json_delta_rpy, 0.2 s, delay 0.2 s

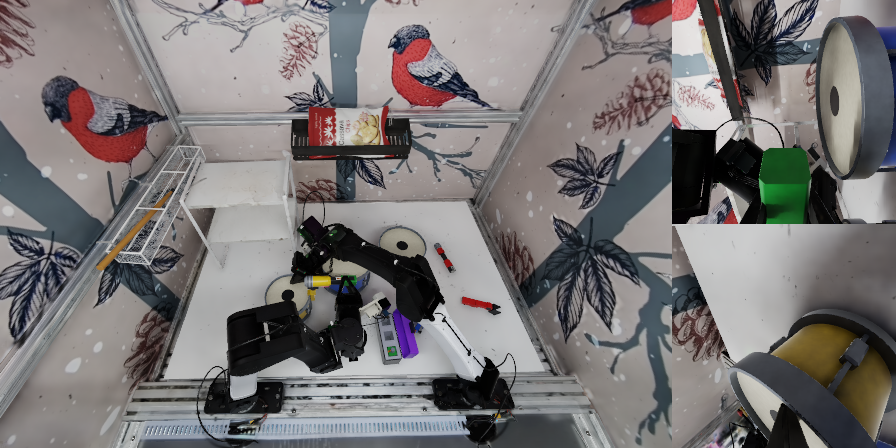R 301 193 109, -21 65 -73, -8 -76 -65, 0. L 256 30 177, 100 6 1, 1 8 -100, 24. Camera -124 59 879, 65 -1 -76, -1 -100 0

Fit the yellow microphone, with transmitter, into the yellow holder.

{"right": {"position": {"x": 0.4, "y": 0.0, "z": 0.0}, "rotation": {"roll": -0.1, "pitch": 0.2, "yaw": 0.0}}, "left": {"position": {"x": -0.4, "y": 6.8, "z": 1.3}, "rotation": {"roll": -0.1, "pitch": 0.0, "yaw": -0.1}, "grip": 0.00}}
